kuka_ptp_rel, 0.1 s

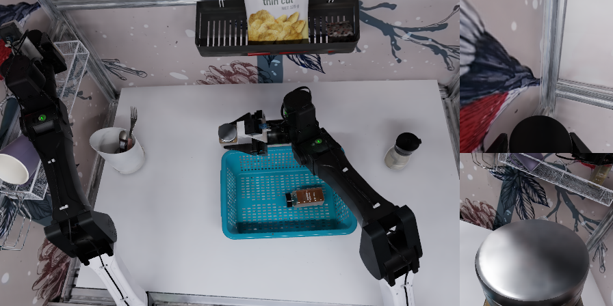R joints 31 124 109 2 -61 -33, 422 105 286, -4 99 -12, 94 8 34, 43. L joints 25 126 139 -12 1 -2, 587 560 449, 92 39 0, 39 -92 3, 46. Camera -1 -2 1057, 44 12 -89, 6 -99 -10

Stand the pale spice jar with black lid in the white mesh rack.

R: GRIP(0.0)
L: PTP_REL {A1 -0.30, A2 1.52, A3 1.35, A4 -0.12, A5 -0.23, A6 -0.13}
L: GRIP(1.6)
